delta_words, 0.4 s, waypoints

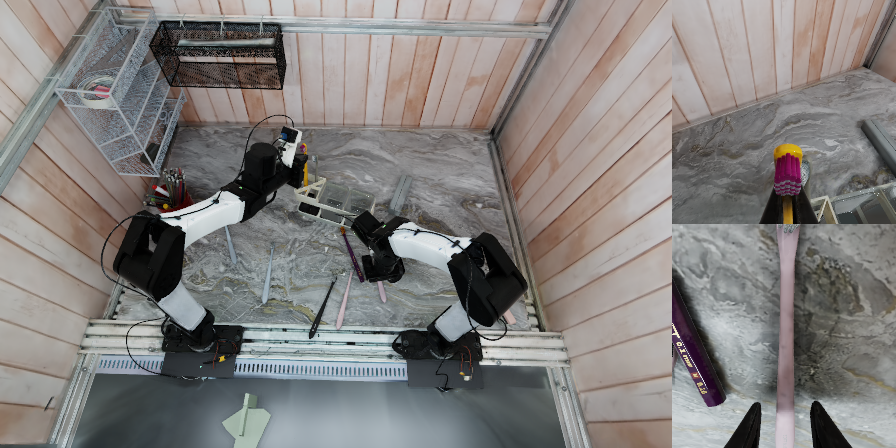R 117 938 370, 0 100 0, 99 0 17, 35. L -92 757 640, 51 35 78, 85 -5 -53, 8. Camera 961, 0 87 50, 100 0 0

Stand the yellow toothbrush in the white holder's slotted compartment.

R down 6 tipaway 1 open 1 L left 2 down 34 away 2 tipnear 1 close 8
